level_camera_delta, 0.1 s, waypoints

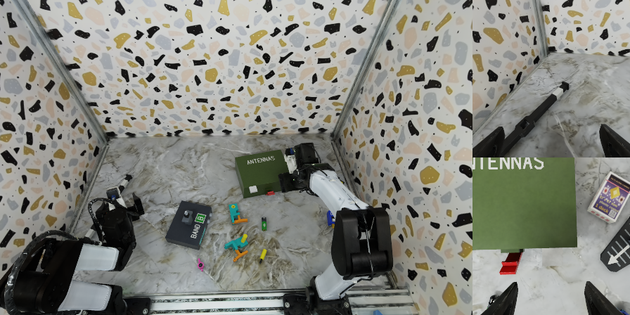R 207 759 510, -8 88 46, 98 -2 21, 69. L -420 763 435, -45 22 87, 89 11 43, 93. Camera 884, 0 77 64, 100 0 0

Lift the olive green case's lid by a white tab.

R500506504500499502495 L500500500
